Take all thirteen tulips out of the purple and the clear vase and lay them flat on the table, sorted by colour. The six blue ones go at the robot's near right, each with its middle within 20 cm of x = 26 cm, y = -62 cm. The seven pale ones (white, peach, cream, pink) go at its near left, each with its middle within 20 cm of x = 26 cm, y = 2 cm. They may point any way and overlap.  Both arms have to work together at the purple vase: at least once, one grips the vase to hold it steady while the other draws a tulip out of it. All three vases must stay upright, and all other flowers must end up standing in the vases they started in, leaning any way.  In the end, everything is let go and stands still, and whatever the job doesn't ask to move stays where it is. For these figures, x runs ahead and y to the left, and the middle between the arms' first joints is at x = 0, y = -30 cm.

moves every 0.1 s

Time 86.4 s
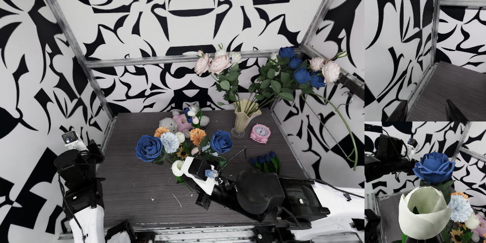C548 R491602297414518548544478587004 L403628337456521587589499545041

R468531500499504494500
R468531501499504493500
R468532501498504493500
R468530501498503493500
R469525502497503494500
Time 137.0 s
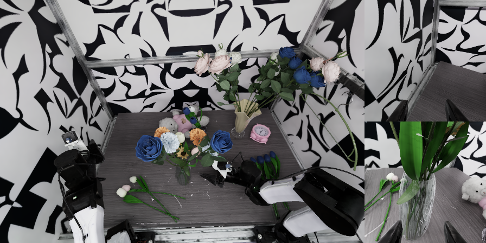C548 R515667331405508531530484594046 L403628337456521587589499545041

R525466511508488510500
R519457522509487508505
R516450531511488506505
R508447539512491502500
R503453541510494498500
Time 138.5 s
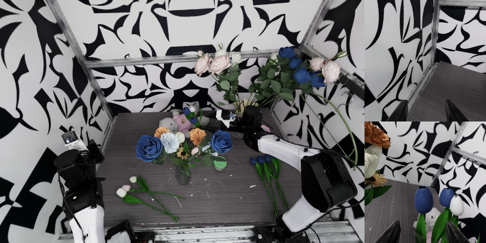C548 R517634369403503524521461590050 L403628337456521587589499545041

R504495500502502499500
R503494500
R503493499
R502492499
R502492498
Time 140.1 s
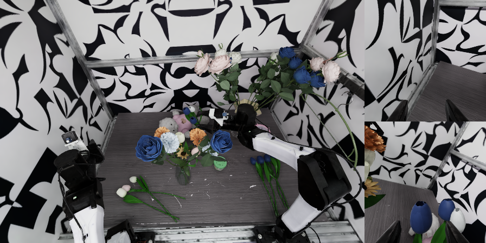C548 R510632371403503525521457588047 L403628337456521587589499545041

R472511513499502499495
R478510510499501500495
R487511507498501499495
R491512506498501499495
R493512504498500499495
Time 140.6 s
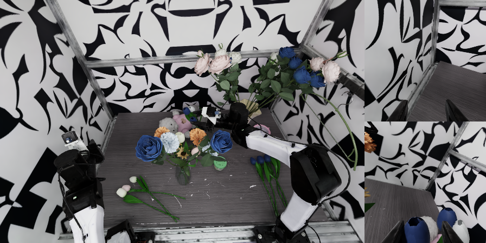C548 R504632373404502527523456587039 L403628337456521587589499545041

R493513503498500499495
R493513503498500499495
R493513502498499499495
R494511502498499499495
R497505501499500500495
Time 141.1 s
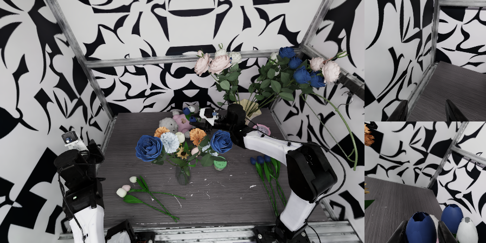C548 R503636374404504526522458588030 L403628337456521587589499545041

R499499500500500500495
R500497499501500501495
R500497499501500501495
R500498499501500501495
R500499499500500500495
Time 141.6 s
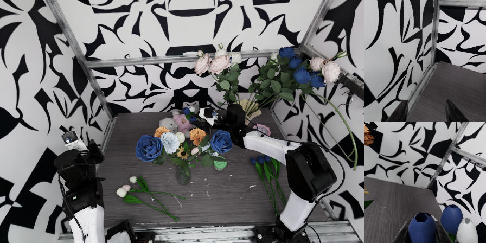C548 R502635374404504526522457587023 L403628337456521587589499545041

R500500499500500500495
R500500499500500500495
R500500499500500500495
R499492497500500500508
R498483494
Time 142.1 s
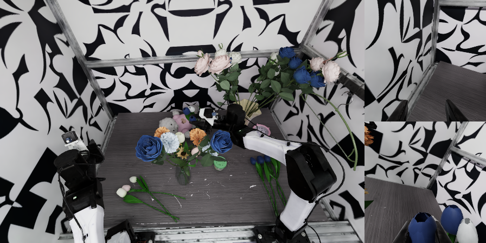C548 R502635374404504527523457587023 L403628337456521587589499545041

R502470492499499502500
R506457489499498505500
R514440486498497509500
R521429484498496511500
R527426484497495512500
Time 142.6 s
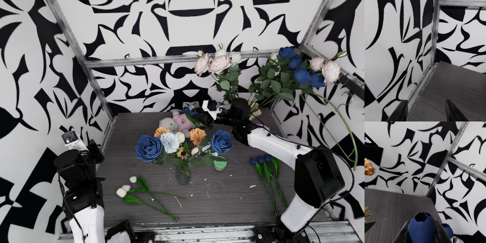C548 R504620371403497525524460589023 L403628337456521587589499545041

R533427487496496512500
R536431488495496511500
R537433488495495511500
R533442488495495510500
R530449488496495509500
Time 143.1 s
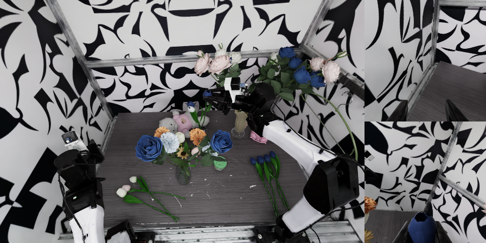C548 R517596371404484523527468591023 L403628337456521587589499545041

R523461488497495507500
R518469489497496505500
R512478491498497503500
R508484492
R507488493
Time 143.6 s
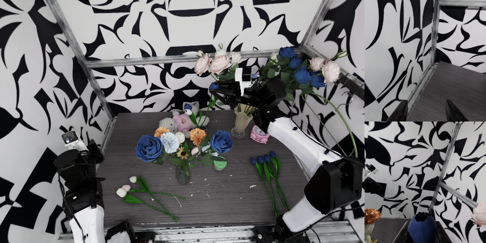C548 R521589370404479520525472593023 L403628337456521587589499545041

R506491494
R506491495
R505492495
R504493496
R502497497
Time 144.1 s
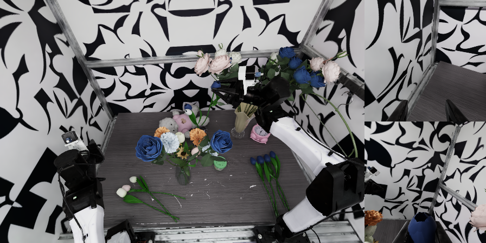C548 R522586368404479519525471592023 L403628337456521587589499545041

hold
R499503502
R499503502
R499504502
R499503502
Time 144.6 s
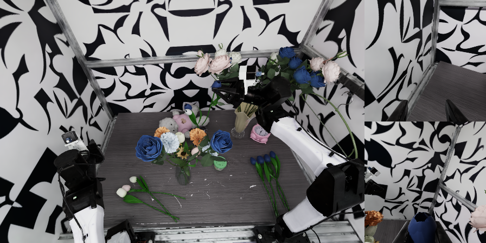C548 R522586368404479519525472592023 L403628337456521587589499545041

R499503502
R499502502
R500502502
R500502501
R500502501
R507515501496506497500
R514528501491512493500
R521539500487517490500
R524540500486520489500
